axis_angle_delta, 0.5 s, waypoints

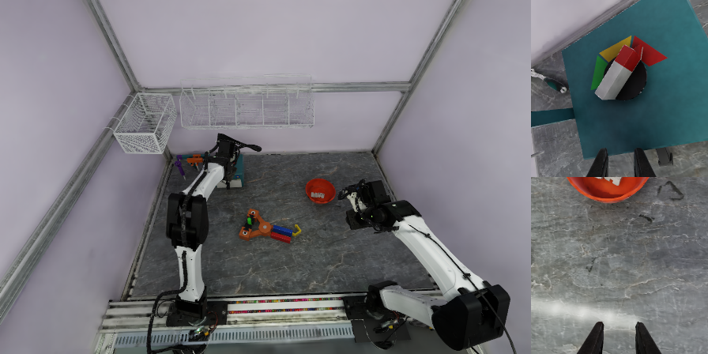R 263 -259 145, 40 7 -91, 18 -98 0, 23. L 533 248 124, 57 19 -80, -27 -87 -40, 21. Camera -106 77 873, 63 -2 -78, -3 -100 0

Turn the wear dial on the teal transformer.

right position: 0.0 0.0 0.0; gripper: 2.3
left position: 3.5 -1.4 3.8; rotation: 0.36 0.04 -0.93 25.2; gripper: 2.1
